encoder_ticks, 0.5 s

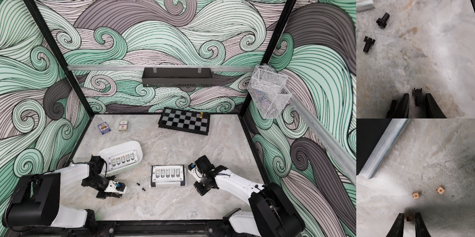R joints 28 75 30 -33 -4 -10, 188 -189 18, 17 17 -97, 63 -78 -3, 15. L joints 4 83 30 -46 31 107, 154 227 15, -10 -52 -85, -98 20 -1, 22. Camera -123 -65 854, 69 -1 -72, 0 -100 1
2371,2899,2388,1678,2003,1939,15,2093,2987,2387,1527,2397,3265,22

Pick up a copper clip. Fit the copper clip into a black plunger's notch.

2371,2891,2396,1637,1995,1942,0,2096,2975,2392,1510,2397,3268,0
